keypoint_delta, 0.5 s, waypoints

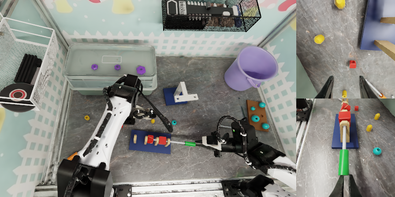R 269 660 76, -82 57 10, 11 -1 99, 7. L -46 641 187, 0 100 2, -5 2 -100, 37. Camera 750, 6 91 40, 100 -7 0

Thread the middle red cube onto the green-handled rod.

R501501498502503503501503495 L463535493501499492502501501
